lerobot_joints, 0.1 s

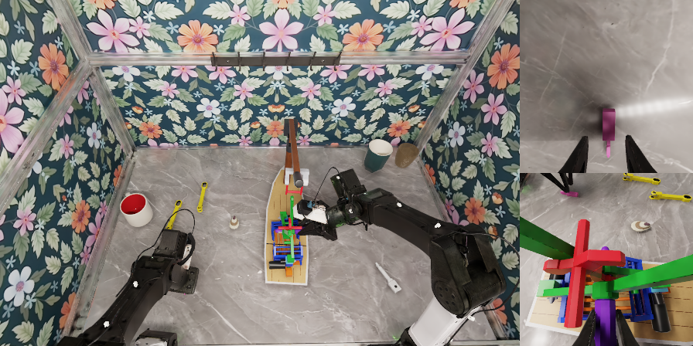R joints 22 99 67 -33 -45 -59, 311 -56 122, 0 76 -65, 100 1 2, 17. L joints -6 63 29 -40 1 2, 199 281 34, 25 -4 -97, -16 -99 0, 36. Camera -107 72 900, 63 -1 -78, -1 -100 0
{"right_j1.pos": 21.9, "right_j2.pos": 99.0, "right_j3.pos": 66.6, "right_j4.pos": -32.8, "right_j5.pos": -44.7, "right_j6.pos": -59.3, "right_grip.pos": 18, "left_j1.pos": -5.7, "left_j2.pos": 63.3, "left_j3.pos": 28.9, "left_j4.pos": -40.1, "left_j5.pos": 1.3, "left_j6.pos": 2.4, "left_grip.pos": 38}

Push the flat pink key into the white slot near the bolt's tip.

{"right_j1.pos": 21.9, "right_j2.pos": 99.0, "right_j3.pos": 66.6, "right_j4.pos": -32.8, "right_j5.pos": -44.7, "right_j6.pos": -59.3, "right_grip.pos": 3, "left_j1.pos": -5.6, "left_j2.pos": 64.6, "left_j3.pos": 27.0, "left_j4.pos": -35.3, "left_j5.pos": 1.7, "left_j6.pos": 2.8, "left_grip.pos": 39}
